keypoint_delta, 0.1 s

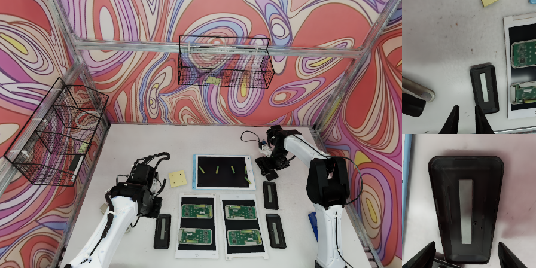R 345 871 550, 0 100 2, 93 0 36, 73. L -159 775 322, 3 97 23, 99 0 -14, 17. Camera 894, 2 75 66, 100 -3 0

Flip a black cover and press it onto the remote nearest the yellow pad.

R500508500502500493502500495 L500500500504500499495500500
